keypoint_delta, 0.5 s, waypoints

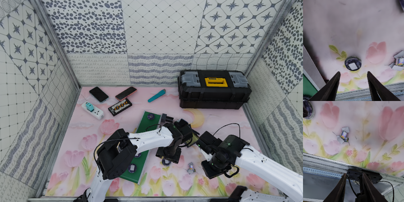R 260 768 231, 1 100 -1, 94 -1 33, 34. L 83 840 320, -1 100 -1, 94 0 -34, 59. Camera 887, 0 77 64, 100 0 0

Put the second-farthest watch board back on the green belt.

R500537495493499502501500507 L501499499494500503503500500
